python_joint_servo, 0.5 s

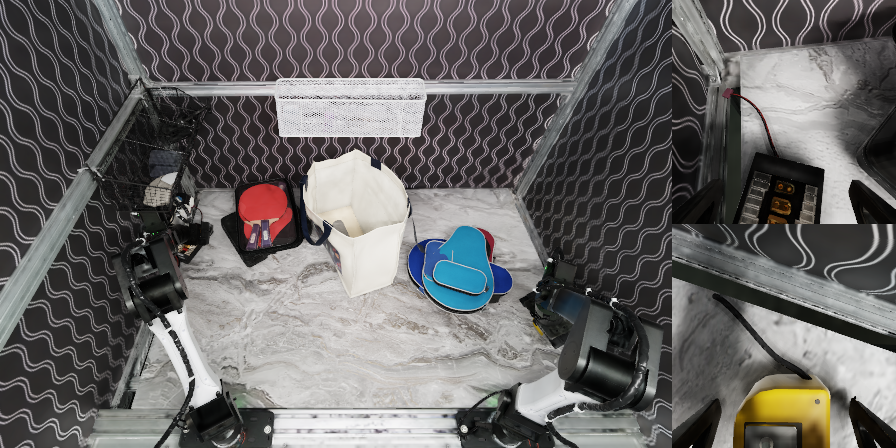R joints -27 88 40 -21 19 41, 243 -490 18, 14 -44 -89, -95 -32 0, 93. L joints 27 130 88 -2 28 24, 546 502 51, 78 -12 -61, -16 -99 0, 93. Camera -137 62 892, 63 0 -77, 0 -100 0
right.servo_j([-0.473, 1.530, 0.693, -0.373, 0.328, 0.716])
right.gripper.move(0.093)
left.servo_j([0.480, 2.277, 1.544, -0.028, 0.495, 0.416])
left.gripper.move(0.093)

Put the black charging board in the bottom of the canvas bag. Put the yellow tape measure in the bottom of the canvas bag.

right.servo_j([-0.474, 1.538, 0.696, -0.377, 0.326, 0.718])
right.gripper.move(0.076)
left.servo_j([0.483, 2.348, 1.581, -0.104, 0.476, 0.448])
left.gripper.move(0.076)
